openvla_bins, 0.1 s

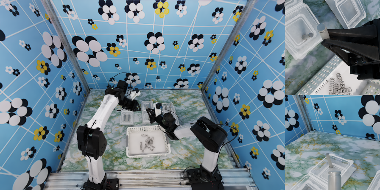R 41 110 859, -68 -51 53, 72 -33 61, 11. L -30 93 782, 62 43 65, 71 5 -70, 29. Camera 878, 1 -66 -75

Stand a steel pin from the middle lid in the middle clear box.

128 128 127 130 126 128 0 130 128 129 128 128 128 80
